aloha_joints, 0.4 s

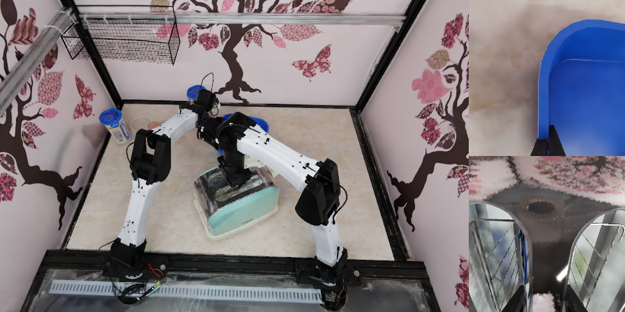R joints 52 115 116 -93 -2 113, 222 -6 184, -5 0 -100, -87 -49 4, 37. L joints -20 141 120 -40 8 -13, 548 75 52, 41 -30 -86, -23 -95 23, 2. Camera -170 -23 890, 57 2 -82, 3 -100 -1
[-0.340, 2.455, 2.092, -0.692, 0.147, -0.218, 0.03, 0.916, 2.008, 2.028, -1.616, -0.031, 1.975, 0.40]

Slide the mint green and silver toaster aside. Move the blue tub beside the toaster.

[-0.341, 2.428, 2.103, -0.693, 0.154, -0.224, 0.00, 0.919, 1.981, 2.048, -1.631, -0.033, 1.978, 0.00]
